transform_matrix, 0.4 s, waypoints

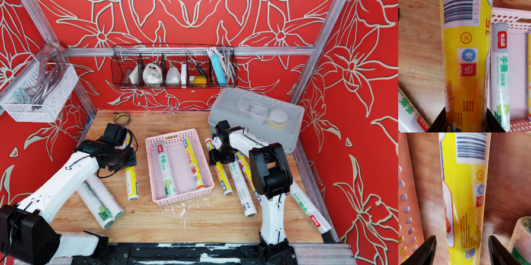R 383 -141 31, 8 23 -97, 27 -94 -20, 61. L 305 226 161, 41 -6 -91, 23 -96 17, 39. Camera -138 -59 874, 64 1 -77, 0 -100 -1
right matrix: 0.959 0.271 0.079 0.383 0.248 -0.942 0.227 -0.141 0.136 -0.198 -0.971 0.031; gripper: 0.061
left matrix: 0.881 0.234 0.411 0.305 0.283 -0.957 -0.064 0.226 0.378 0.173 -0.910 0.161; gripper: 0.039

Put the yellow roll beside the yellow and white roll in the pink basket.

right matrix: 0.963 0.265 0.047 0.379 0.249 -0.943 0.220 -0.141 0.103 -0.200 -0.974 0.012; gripper: 0.024
left matrix: 0.882 0.232 0.411 0.305 0.282 -0.957 -0.064 0.226 0.378 0.172 -0.910 0.161; gripper: 0.024
